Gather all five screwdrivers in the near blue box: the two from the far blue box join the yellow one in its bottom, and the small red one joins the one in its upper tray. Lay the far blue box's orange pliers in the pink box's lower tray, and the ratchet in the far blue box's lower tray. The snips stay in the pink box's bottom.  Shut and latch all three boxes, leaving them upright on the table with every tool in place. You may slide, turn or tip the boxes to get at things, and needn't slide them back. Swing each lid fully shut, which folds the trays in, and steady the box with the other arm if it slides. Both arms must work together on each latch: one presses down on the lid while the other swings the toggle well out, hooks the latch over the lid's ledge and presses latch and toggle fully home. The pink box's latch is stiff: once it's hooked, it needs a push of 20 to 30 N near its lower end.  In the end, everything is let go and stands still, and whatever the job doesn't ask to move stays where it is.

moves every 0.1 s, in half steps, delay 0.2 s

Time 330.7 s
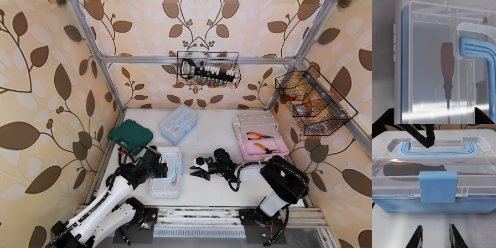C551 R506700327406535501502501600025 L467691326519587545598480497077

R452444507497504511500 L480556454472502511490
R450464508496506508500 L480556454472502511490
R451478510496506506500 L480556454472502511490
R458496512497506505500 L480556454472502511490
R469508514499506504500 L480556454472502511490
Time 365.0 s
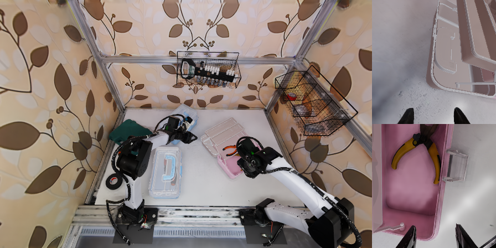C551 R578692328511595528563515424039 L515699382578556528556459428039

R536522532516448486500 L504486511510498499500
R530518534519442487500 L503490509508498499500
R526512534520440491500 L503492508506498500500
R523504526523438492492 L502494506
R522498522523436492492 L501494504
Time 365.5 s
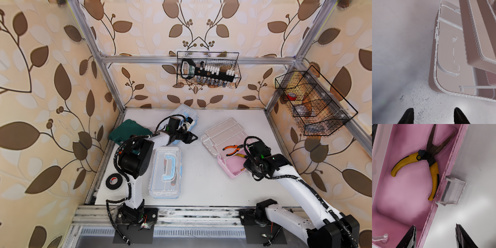C551 R587695331510592538580515442039 L516699383578555530556461427039

R521494514523434492486 L501496502
R522492510523434492491
R520492504523432494487
R517490501523430494491
R513488500525426494489
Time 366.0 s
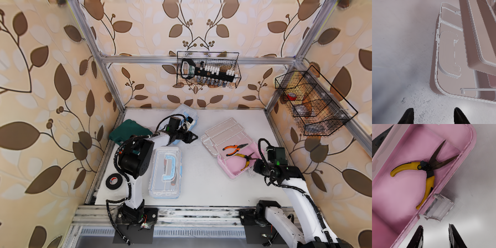C551 R597695331501587550593517468021 L516699384578554532556462427039

R508488497525424494493
R502488493526424496489
R497488491524424496493
R493482492527424498500
R490472495530426496500
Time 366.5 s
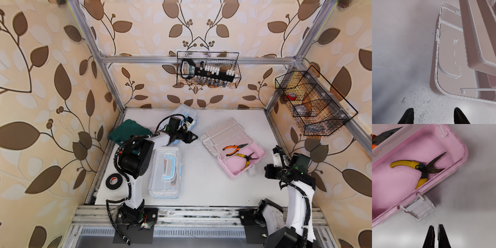C551 R605693329491581558599513497000 L516699384578554532556462427039

R485470501528442497500
R483470499528448497500
R485472499527454499500
R489470497525456500500
R491470497526458502500
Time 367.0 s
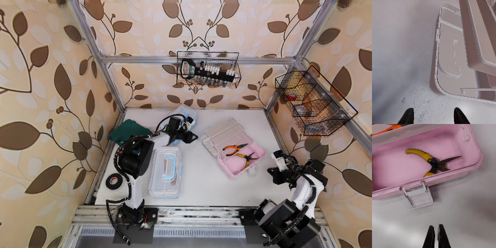C551 R608693326473577558594509533000 L516699384578554532556462427039

R488474496524460503500
R487474494524460503500
R484476497522470503500
R484476501516480505500
R482480504513488508500
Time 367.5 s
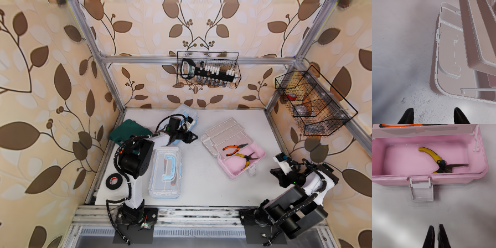C551 R610692324462573557584502554000 L516699384578554532556462427039

R485482505509494510500
R487482506508498512500
R487482506506500513500
R491486505506500511500
R492490503503500508500
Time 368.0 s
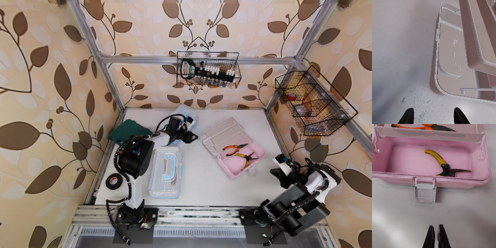C551 R609690324458570558580499560000 L516699384578554532556462427039

R496496501
hold
hold
hold
hold
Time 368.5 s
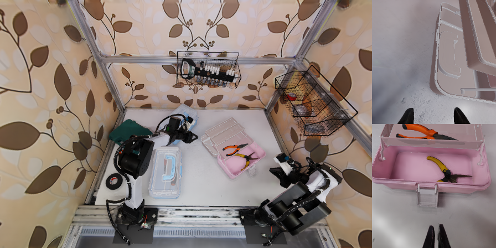C551 R608689324455567559580501560000 L516699384578554532556462427039

hold
L525512511500506500500
L550526524499510498500
L548526524499510498500
L556544528498512501500
L551550525496510501500
L545542527498510501500
L542544518496508501500
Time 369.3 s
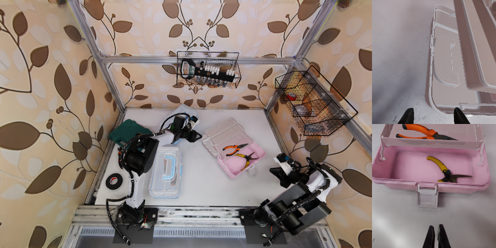C551 R608689325455567559580501560000 L524700387580553529553462424039

L536544513496504501500
L532542515
L528542514
L523538518
L520534521
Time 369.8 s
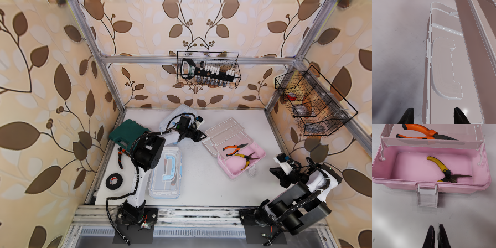C551 R608689325455567559580501560000 L531704389581553525549462422039

L518530522
L518528522500498500493
L520526521502498499493
L520526523
L518524522
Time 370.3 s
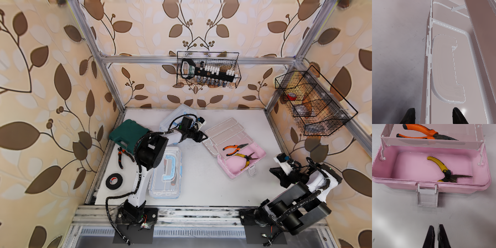C551 R608689325455567559580501560000 L534707390581554524549461422035

L515522520503498501467
L512518517503500501467
L508522510503502501480
L506524506503504501482
L506524504503504501482
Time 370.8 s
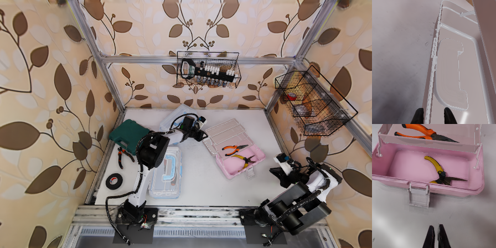C551 R608689324455567559580501560000 L535708392580554526551461424019

L506524504503504501482
L503524501
L499524498
L499524498
L499524498
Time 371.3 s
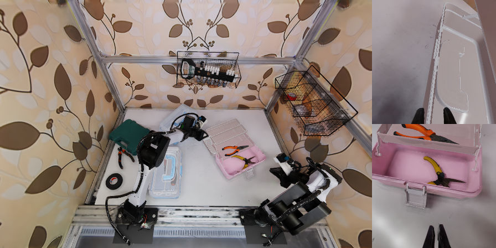C551 R608689324455568559580501560000 L536708393581553526551460423018

L497524499
L497524497
L497522497
L495522497
L495522497
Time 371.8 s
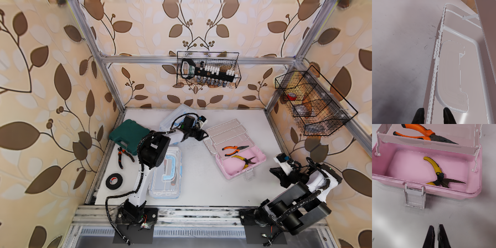C551 R608689324455568559580501560000 L537708393581552526550460423018

L495522497
L497522497
L495522497
L497510499501500502517
L500496500500500500517
L497496499500500500515
L498494494494498500500
L505498503491510505500
L509502510488520508500
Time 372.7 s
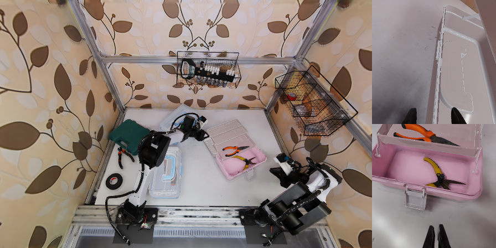C551 R608689324455568559580501560000 L537708394582552526549463421034

L510502511487520511500
L504508499485516511500
L497512491482512510500
L496514489480508511500
L498516488482504508500
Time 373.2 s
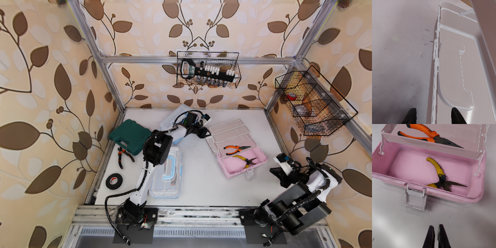C551 R608689324455568559580501560000 L542708397583553517539467414034

L498520488482498508500
L496522489482496508500
L494522489482494508466
L494522489482494508466
L487526494485490511481
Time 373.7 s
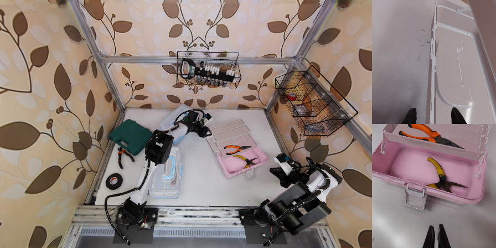C551 R608689324455568559580501560000 L543708398584553512534466412027

L485526494487492511481
L485526494487492511481
L485526494487492511490
L487526494487492511490
L487524492487492511490
L487522494488494508490
L487522494488494508490
L487522494488494508490
L487522494488494508490
L489522493490494508490
L489522493490494508490
L489520493490494508490
L490520495490496508490
L489520493490496508490
L484504490503492508490
L481488487513490508490
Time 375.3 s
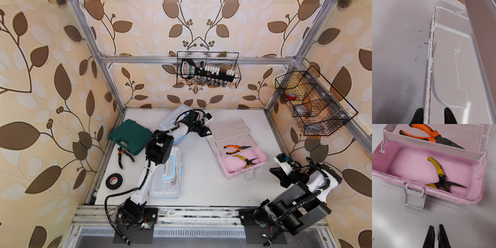C551 R608689324455568559580501560000 L544707397584553511535464413019

L476472485523488511490
L478458490533488512490
L479450494545488515490
L478440499554490516490
L479430501563490519490
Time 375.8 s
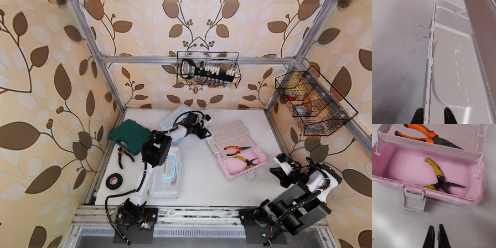C551 R608689324455568559580501560000 L541706392581556516542464416019

L478422505573490522490
L478412505583490527490
L480400504588490530490
L485394505594492534490
L487392506597492538490
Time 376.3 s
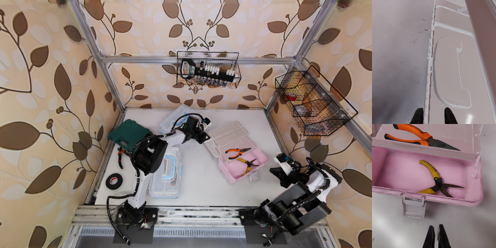C551 R608689324455568559580501560000 L536701383573561530553477418020

L494394508597496539490
L501392508596498542490
L509390508594502541490
L515388501591504539490
L522386495588508538490
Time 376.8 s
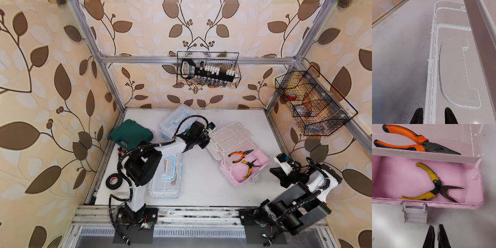C551 R608689324455568559580501560000 L536692377558561553559513420020

L532380489584512531492
L539360504572516508492
L547366495570520506492
L554372484568522509492
L558374472571524512492
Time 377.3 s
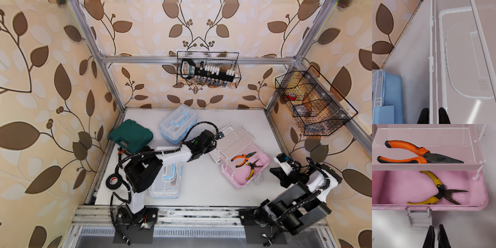C551 R608689324455568559580501560000 L535689372539557572550553431008

L566380463570524515492
L572390455568526515492
L575402448564528517492
L578416443563528517492
L580430438558530517492
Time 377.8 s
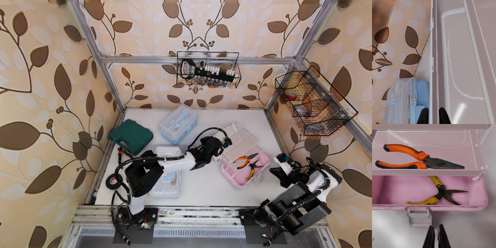C551 R608689324455568559580501560000 L539680367530539587535580452009

L584446434556530517492
L585460432552530518492
L586474427551532519492
L587488427549532520492
L586502427545534521492
